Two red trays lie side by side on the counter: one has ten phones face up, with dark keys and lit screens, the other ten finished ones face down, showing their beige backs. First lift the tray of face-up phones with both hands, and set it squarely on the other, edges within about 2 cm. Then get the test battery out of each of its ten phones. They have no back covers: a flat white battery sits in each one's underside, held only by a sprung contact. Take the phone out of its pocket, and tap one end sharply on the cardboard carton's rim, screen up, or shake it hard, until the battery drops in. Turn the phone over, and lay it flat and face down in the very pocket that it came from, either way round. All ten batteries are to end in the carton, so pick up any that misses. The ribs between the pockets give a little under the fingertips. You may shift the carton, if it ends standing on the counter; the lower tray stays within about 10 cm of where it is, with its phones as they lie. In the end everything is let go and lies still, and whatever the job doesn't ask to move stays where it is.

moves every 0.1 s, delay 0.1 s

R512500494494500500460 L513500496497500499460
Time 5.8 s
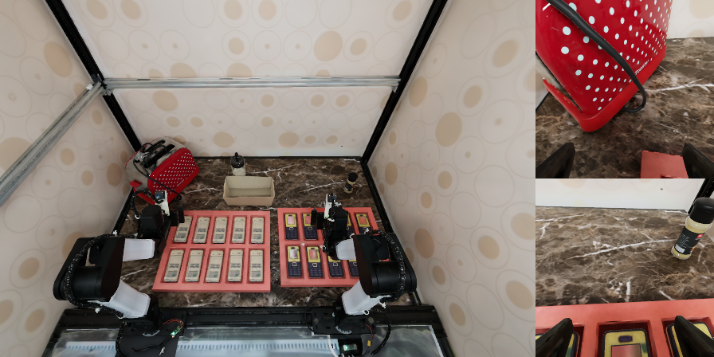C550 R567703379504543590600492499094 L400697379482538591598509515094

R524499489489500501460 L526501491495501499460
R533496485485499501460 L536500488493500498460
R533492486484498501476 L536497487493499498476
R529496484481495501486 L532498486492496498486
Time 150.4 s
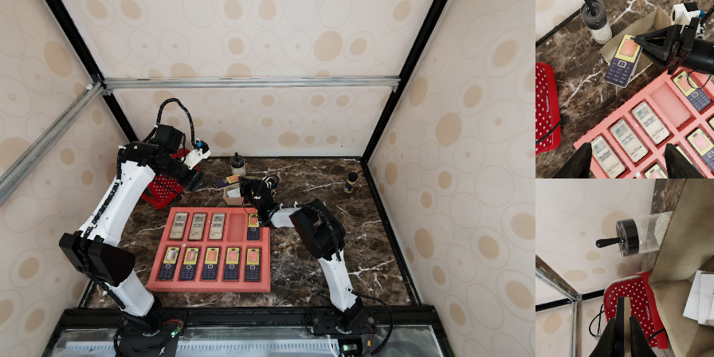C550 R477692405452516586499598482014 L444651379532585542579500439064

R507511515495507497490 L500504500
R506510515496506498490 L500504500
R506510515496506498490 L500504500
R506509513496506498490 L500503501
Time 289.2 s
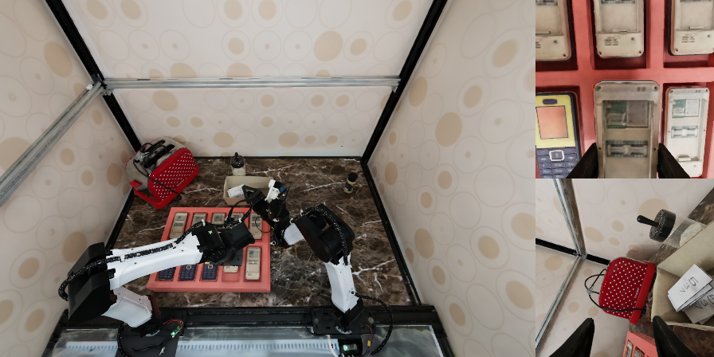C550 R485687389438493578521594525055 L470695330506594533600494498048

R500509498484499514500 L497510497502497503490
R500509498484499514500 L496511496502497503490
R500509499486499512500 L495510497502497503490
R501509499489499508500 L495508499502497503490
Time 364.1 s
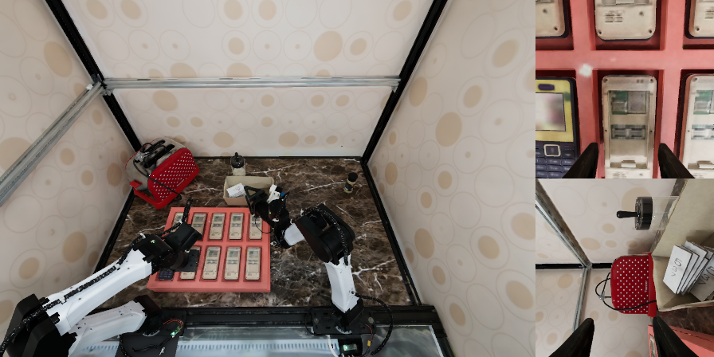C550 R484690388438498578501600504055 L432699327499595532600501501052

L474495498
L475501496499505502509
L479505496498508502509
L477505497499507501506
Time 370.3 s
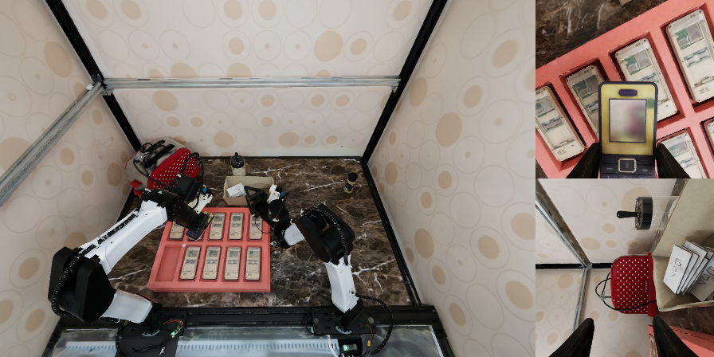C550 R484690388438498578501600504055 L442686358514595529590501456048

L535489532501516499490
L534490530501516499490
L533492527500516500490
L533492525499516500490
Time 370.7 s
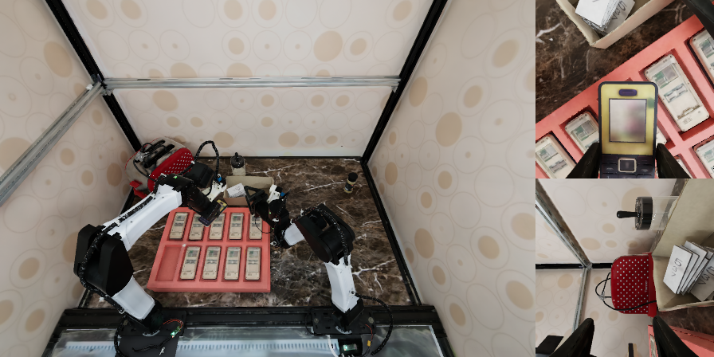C550 R484690388438498578501600504055 L452684370519594529583501444048

L533493524498516500490
L524495514498512500490
R492500494500498500500 L514497503498508501490
R486500489500496500500 L506498495497505501490
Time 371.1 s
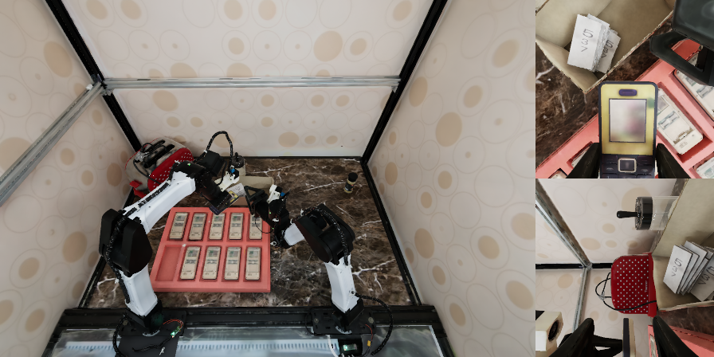C550 R484690388438498578501600504055 L461683379522594527575501434048

R484500486500495501500 L505497495498503500490
R486500488500496501500 L505497498
R488499490500497501500 L505498499
R490500491500497500500 L505498499
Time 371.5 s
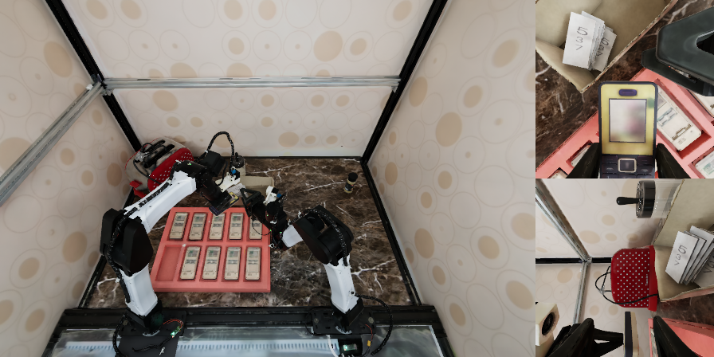C550 R480690385435497576501600504056 L461682378522594525573501432048

R490500491 L505498499
R491500491500497500500 L504499499
R491500492 L502500499
R491500492500497500500
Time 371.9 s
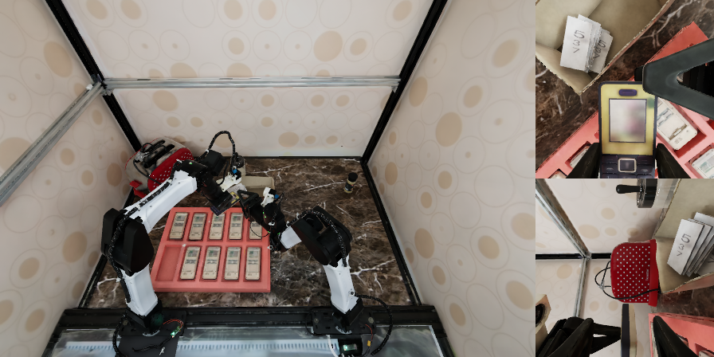C550 R478690383433497574501600505056 L462682378523594524573500431048

R491500492
R493500494
R495500496
R497500497
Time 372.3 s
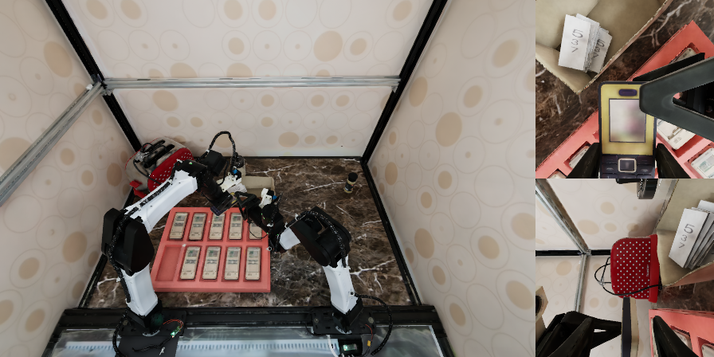C550 R476690381432497573501600505056 L462682377523594524573500431048

R498500498
R498500498
R498500498
R498500498
R499500498
R499500499
hold
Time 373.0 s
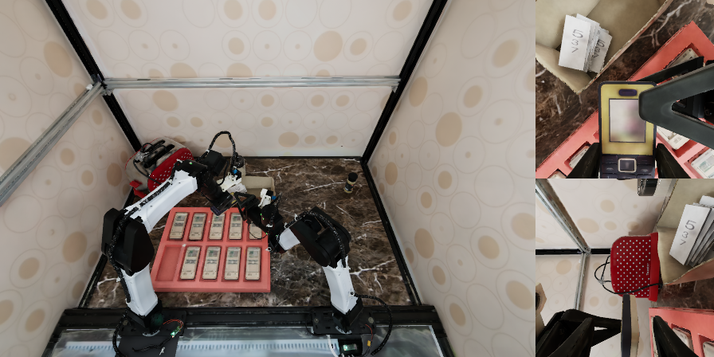C550 R475690381431497573501600505056 L462682377523594524573500431048

hold
R501503502498500502488
R501505504497499503488
R501505504497500502477
R501505503497500502483
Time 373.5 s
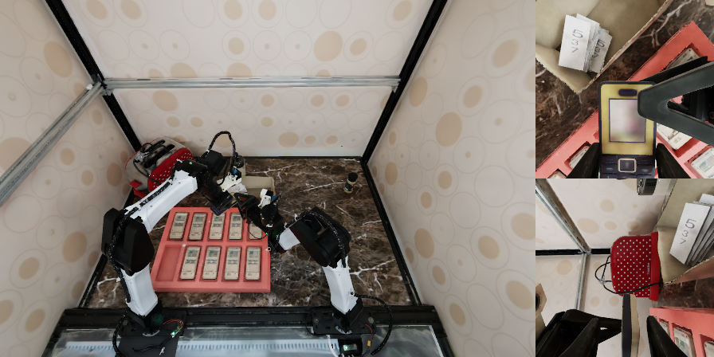C550 R475690381431497573500600504040 L462682377523594524573500431048

R501507502498500501492
R501507502
R502507502
R501507502
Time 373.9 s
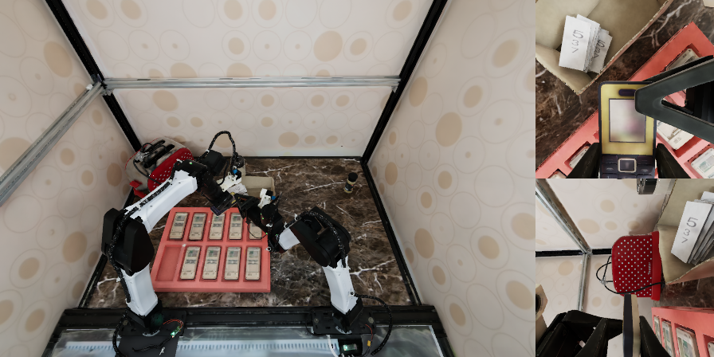C550 R475690381431497573498600503028 L462682377523594524573500431048

R501506502
R501506501
R501506501499500499472
R501505501499500499472
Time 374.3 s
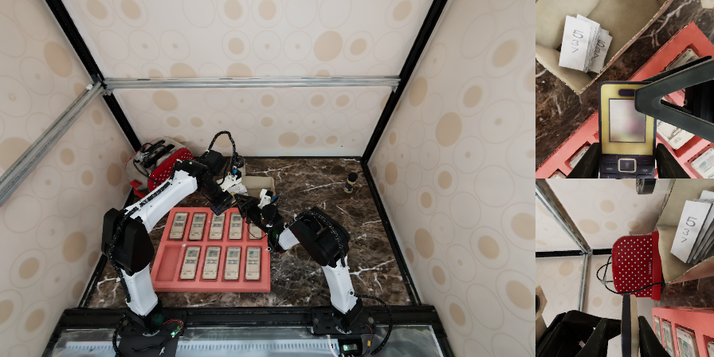C550 R475690381431497573498600502021 L462682378523594524572500431048

R500500501500499500487
R500499501500500500487
R500499500500500500487
L499501499500500500517
L499501499500500500517
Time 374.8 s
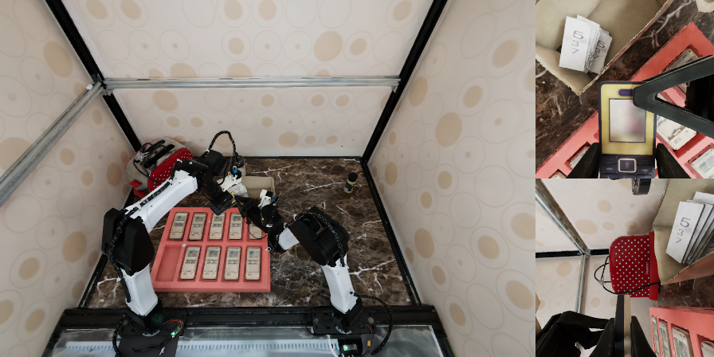C550 R475691381431498573499600502014 L462682378523594524572500431050

L499501499500500500512
hold
hold
hold
L500485499
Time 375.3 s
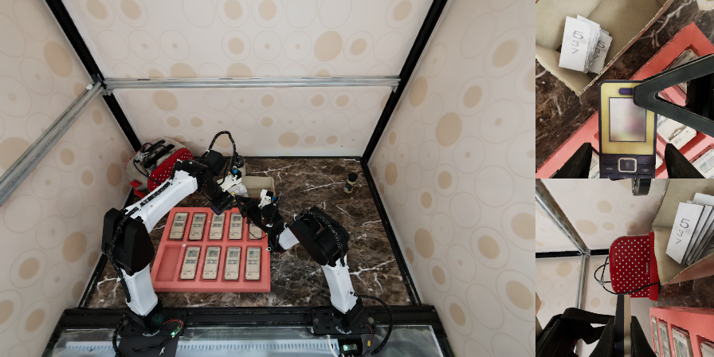C550 R475691381431498573499600502014 L462682378523594524572500431064

L500469500
L500460500
L489461500501499499500
L477471496500497498500
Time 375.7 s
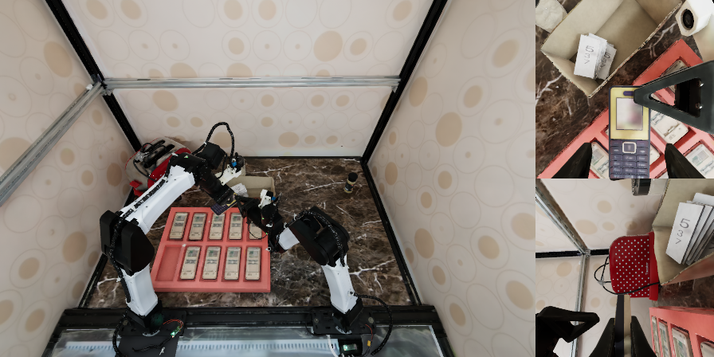C550 R475691381431498573499600501014 L463672379525592529572501431064

L475482494499497498500
R502499512498503500490 L471473496503496496500
R504499522495507499490 L471463496506497494500
R503499523495507499490 L476466495506498495500
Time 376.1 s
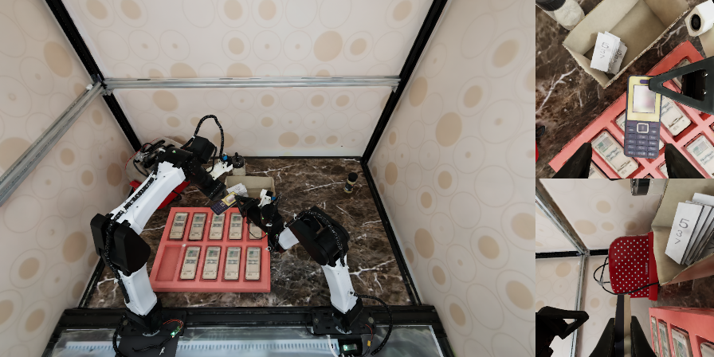C550 R475691382431499573499600501014 L456666380526592531576500435064

R507503528493509499490 L475466497506498495500
R509508530491511498490 L475466498506498494500
R508509527491510498490 L479469498506498494500
R508513530490511497490 L487474497505499496500
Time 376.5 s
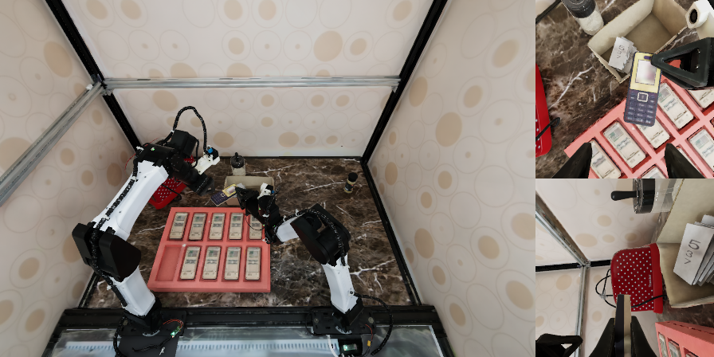C550 R475688390437501578498600497014 L447658380529588537579500438064

R509518533488512497490 L497480495504501497500
R508519526490510497490 L501486496503502498500
R509520525490511497490 L501489496502502498500
R509521523490510497490 L501489496
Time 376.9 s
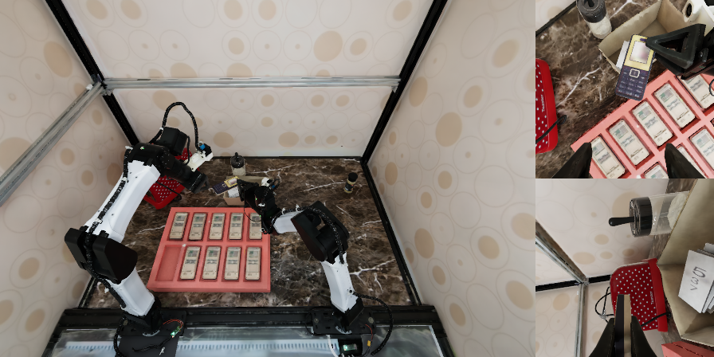C550 R476688398445507583498599490014 L444655380530587539580500439064

R507519524490510497490 L501489496
R507516518492508497490 L501489497
R508516515493507497490 L500491498
R507516513494506498490 L500495499
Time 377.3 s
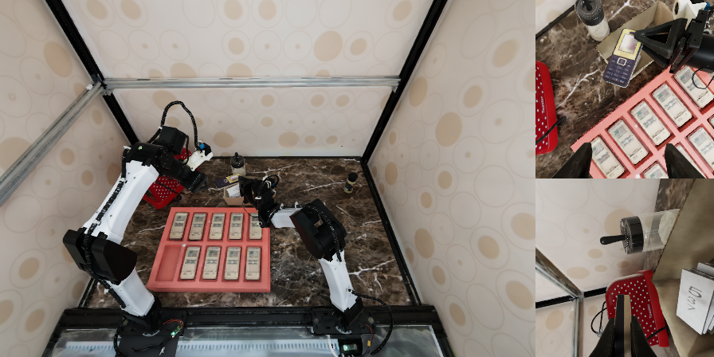C550 R477690404451514586499599483014 L444653380532586540579500438064

R506515514495506498490
R506514513495506498490
R506512512495506498490
R506511512496505499490
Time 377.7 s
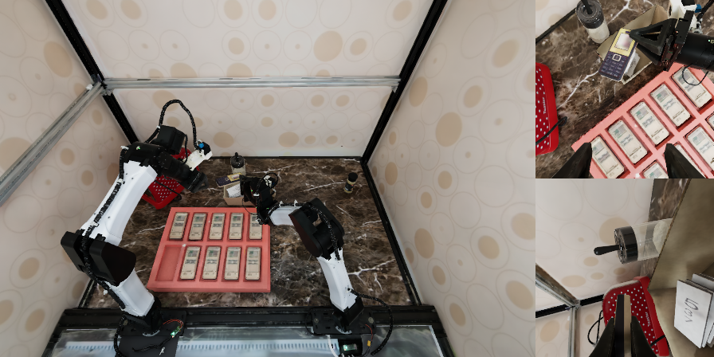C550 R477692407454518587499598480014 L444652379532586540578500438064

R506511512496505499490
R506512510496505499490
R505511507497504498490
R504509504498503498490
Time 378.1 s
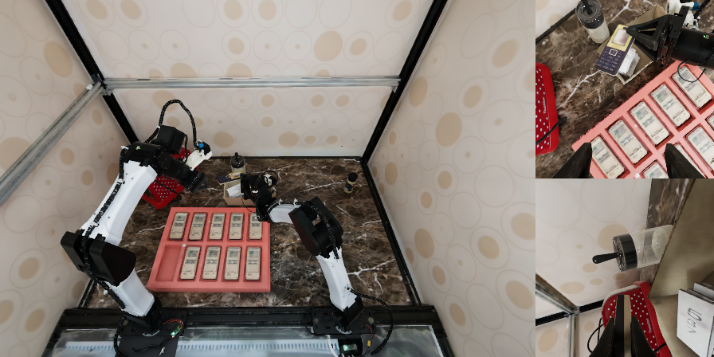C550 R478693409457520588499597477014 L444652379532586541578500438064

R503508503
R503508503
R503507503509497478490
R502506502520491458490
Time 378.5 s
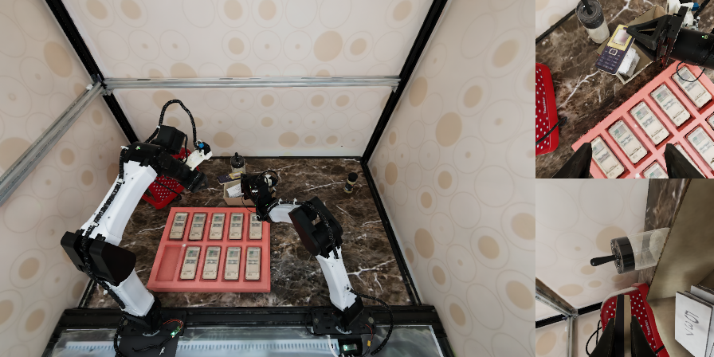C550 R478694410458521588501597477014 L444652379532586541578500438064

R502504502529486441490
R501501501534483432490
R501501501516492469490
R501501501496503508490
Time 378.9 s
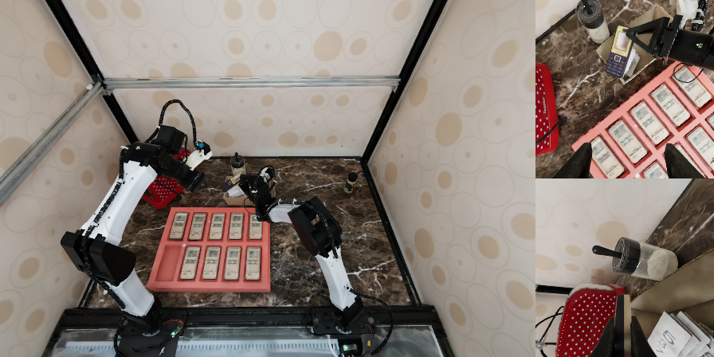C550 R479693411456519588545589503014 L444652379532586541578500438064

R505509501478511538490
R505508501469515556490
R504506500486507524490
R503506500505498487490
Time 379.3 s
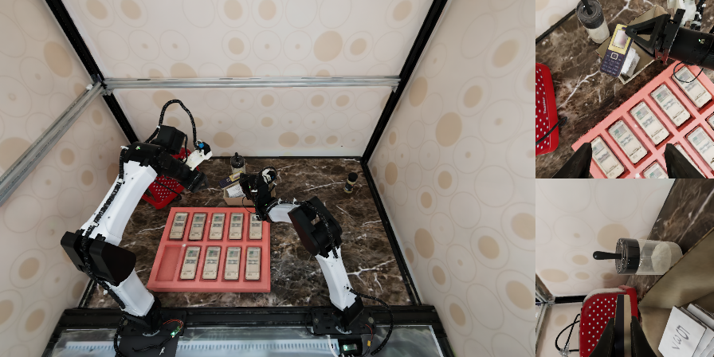C550 R479693411458520588520597488014 L444652379532586541578500438064

R502505499521490456490
R502505499529485439490
R502505499513493472490
R501505499494503510490
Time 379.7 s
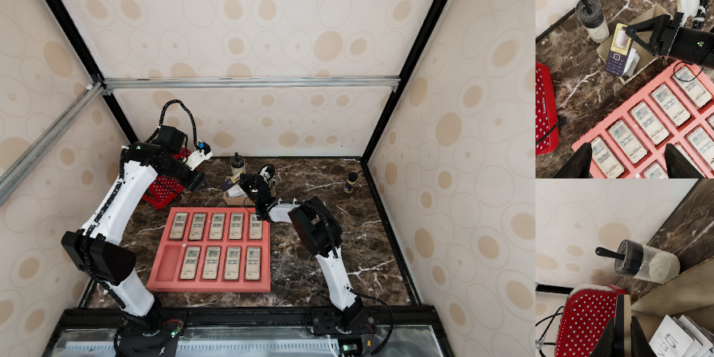C550 R480692412457518588546589504014 L444652379532586540578500438064

R504510499477511539490
R504510499469515556490
R504508499486507524490
R503507500505498487490
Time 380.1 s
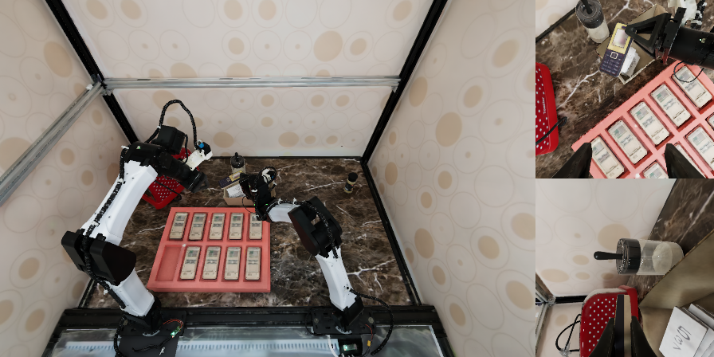C550 R479693411458520589520597488014 L444652379532586540578500438064

R503507500520490456490
R503507499528486439490
R503507499512494472490
R503506500494503509490
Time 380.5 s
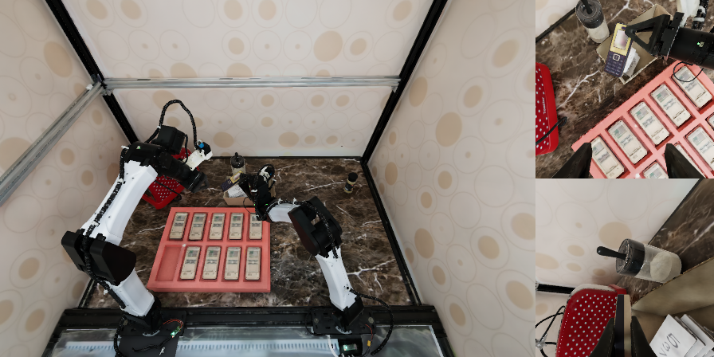C550 R479692411457518588546589504014 L444652379532586540578500438064

R505510500478511538490
R505509500469515556490
R504508499486507524490
R503507499504498487490
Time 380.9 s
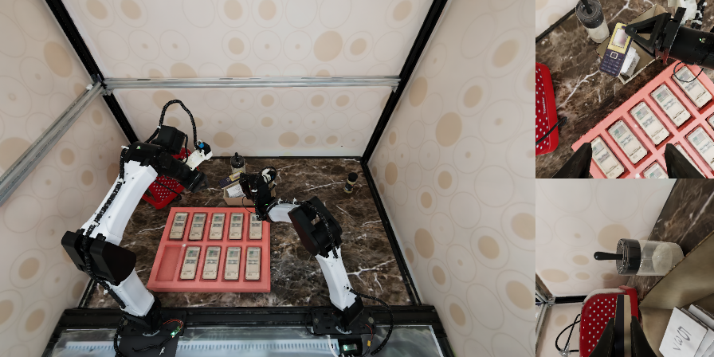C550 R479693411458520589520597488014 L444652379532586540578500438064

R503506499520490456490
R503506499529485439490
R502506499513493472490
R502506499494503509490
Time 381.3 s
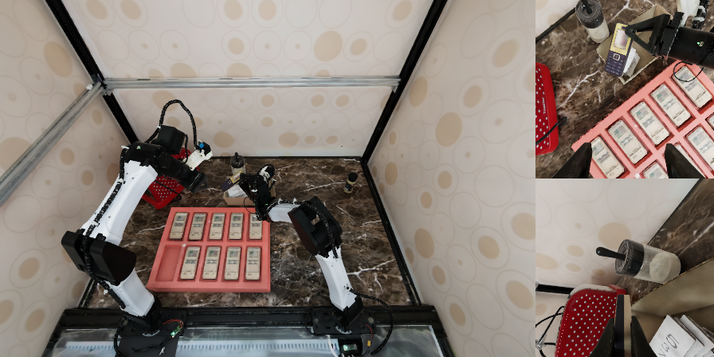C550 R479692412457518588546589504014 L444652379532586540578500438064

R505511499477511539490
R504510499469515556490
R504508499486507524490
R503507499504498487490
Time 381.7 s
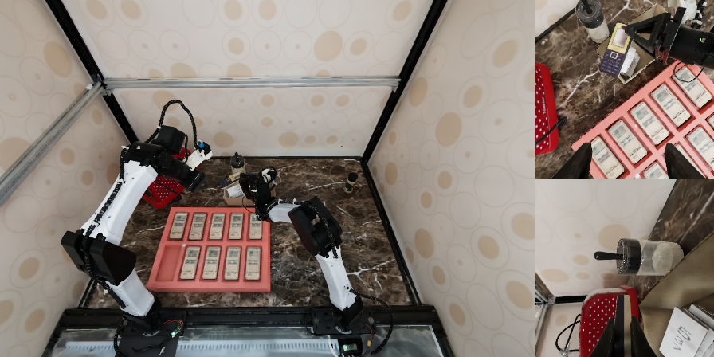C550 R479693411458520589520597488014 L444652379532586540578500438064

R503507499520490456490
R503507499528486439490
R503506499512494472490
R503506499494503509490
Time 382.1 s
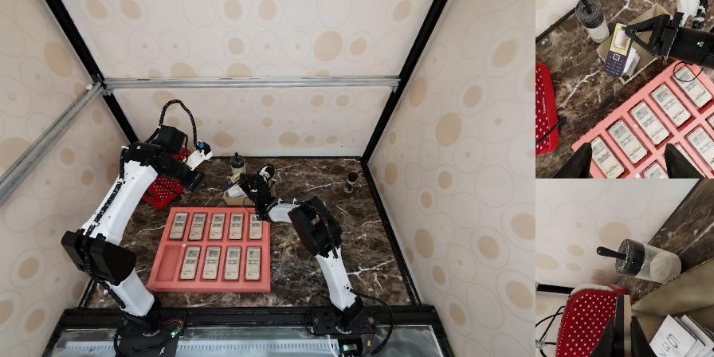C550 R479692412457518588546589504014 L444652379532586540578500438064

R505510499478511539490
R505509499470515556490
R504508499476512545490
R503508499484508528490
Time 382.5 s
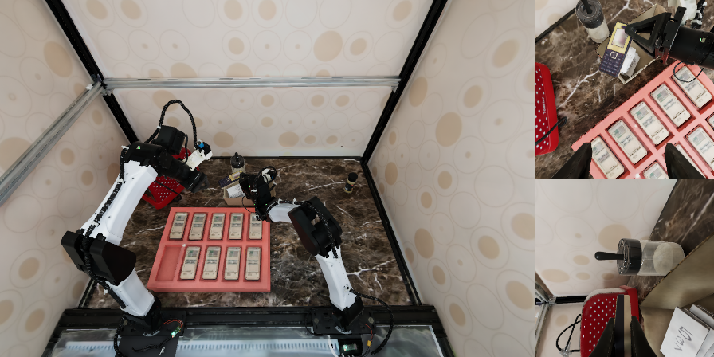C550 R478693411458519589518597487014 L444652379532586540578500438064

R503508499491504514490
R503508499494502507490
R503508499496501503490
R503508499497501501490
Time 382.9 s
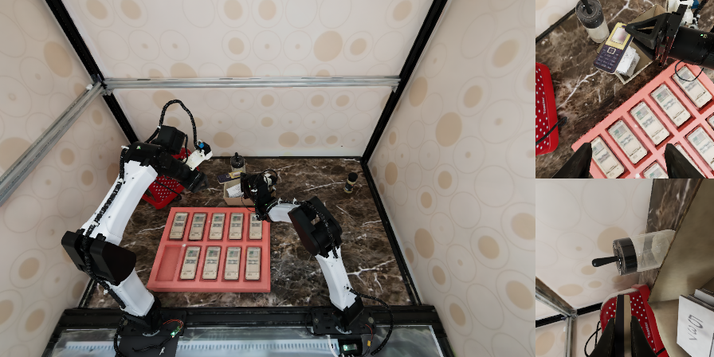C550 R478693411459520589500597478014 L444652379532586540578500438064

R502507499
R502506498
R501506498
R501505498
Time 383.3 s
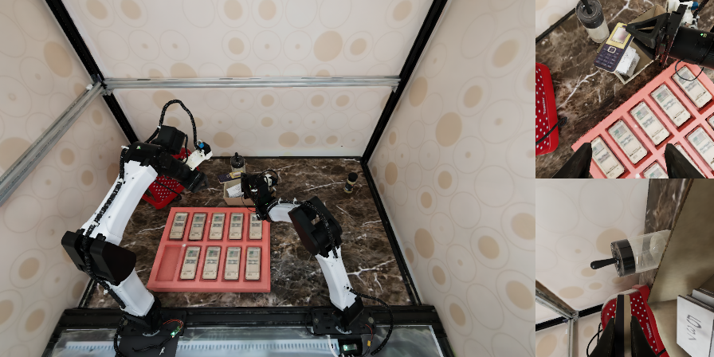C550 R478694411459521589498597476014 L444652379532586540578500438064

R501503499
hold
hold
hold
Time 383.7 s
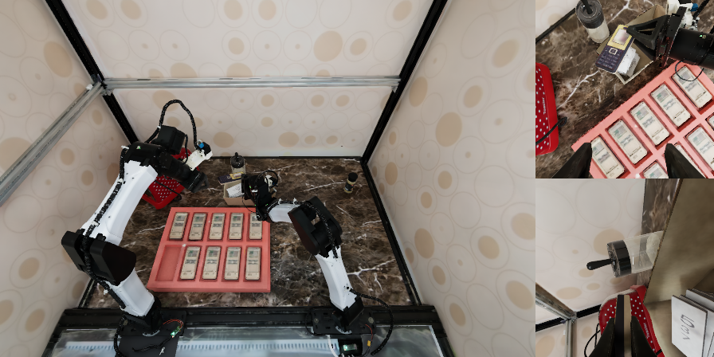C550 R479695410459522589499597475014 L444652379532586540578500438064

hold
R500500500511495479490
R500500500521489458490
R500499500529485441490
R500499500534482433490
R500499500516492470490
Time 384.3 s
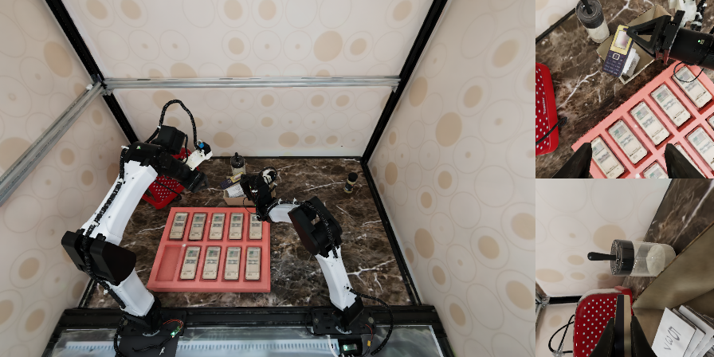C550 R480694411458521588535594495014 L444652379532586540578500438064

R500501500496502508490
R504509501477511537490
R504507500469515556490
R502504500486507525490
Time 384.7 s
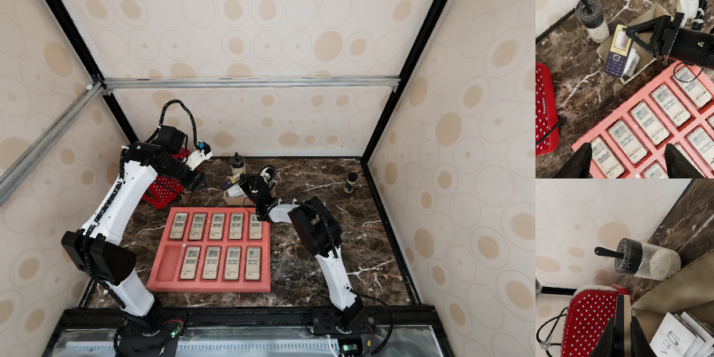C550 R479694411457520588532594495014 L444652379532586540578500438064

R501501500505498489490
R501500501521490458490
R501499501529485441490
R500499501513494474490
